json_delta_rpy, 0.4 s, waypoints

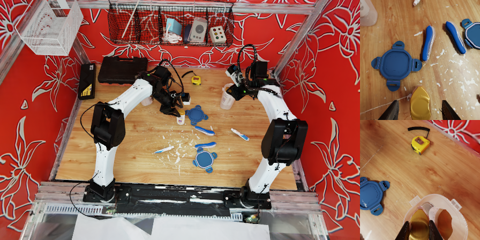R 475 -239 156, 50 42 -76, 65 -76 0, 25. L 370 5 119, -12 -63 -77, -98 19 0, 49. Camera -112 -10 908, 48 1 -88, 4 -100 1

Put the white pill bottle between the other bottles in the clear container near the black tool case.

{"right": {"position": {"x": 0.0, "y": -0.1, "z": -0.1}, "grip": 0.00}, "left": {"position": {"x": -0.1, "y": 0.0, "z": 0.1}, "grip": 0.00}}
